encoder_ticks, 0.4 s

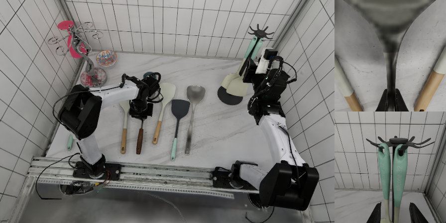R joints -4 62 46 15 -5 -1, 391 -317 330, 100 1 -2, 1 -100 2, 35. L joints -35 100 68 -58 0 -35, 252 132 52, 0 0 -100, 0 -100 0, 8. Camera -190 8 867, 51 1 -86, 6 -100 3
2003,2754,2576,2215,1991,2034,35,1655,3187,2821,1390,2051,1648,8

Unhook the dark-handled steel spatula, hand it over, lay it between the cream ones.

2050,2855,2636,2265,2121,2038,35,1656,3219,2767,1467,2052,1647,0
